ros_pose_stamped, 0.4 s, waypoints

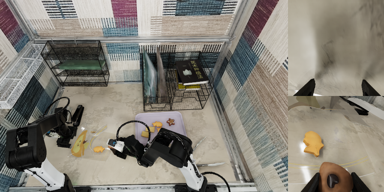R 238 111 36, 41 81 -41, 91 -34 24, 47. L 275 368 21, 0 3 -100, 99 -13 -1, 70. Camera -123 -68 909, 63 0 -77, -2 -100 -2
right_pose: {position: {x: 0.2377, y: 0.1111, z: 0.0358}, orientation: {x: -0.652, y: -0.532, z: -0.494, w: 0.221}}
right_gripper: {position: 0.0475}
left_pose: {position: {x: 0.2752, y: 0.3684, z: 0.0211}, orientation: {x: -0.752, y: -0.660, z: -0.009, w: 0.012}}
left_gripper: {position: 0.0696}

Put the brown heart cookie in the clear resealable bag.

right_pose: {position: {x: 0.2572, y: 0.1398, z: 0.0278}, orientation: {x: -0.657, y: -0.525, z: -0.499, w: 0.208}}
right_gripper: {position: 0.0032}
left_pose: {position: {x: 0.2752, y: 0.3684, z: 0.0208}, orientation: {x: -0.751, y: -0.660, z: -0.008, w: 0.012}}
left_gripper: {position: 0.0701}
